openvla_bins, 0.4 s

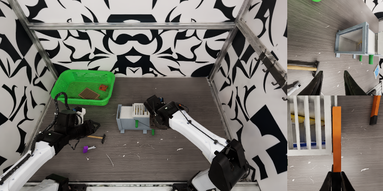R 77 143 814, 1 30 95, 100 1 -1, 13. L -243 160 822, 47 -1 89, 80 -43 -42, 34. Camera 884, 1 -62 -79

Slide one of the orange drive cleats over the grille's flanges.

128 122 133 128 128 128 31 128 128 128 128 128 128 97
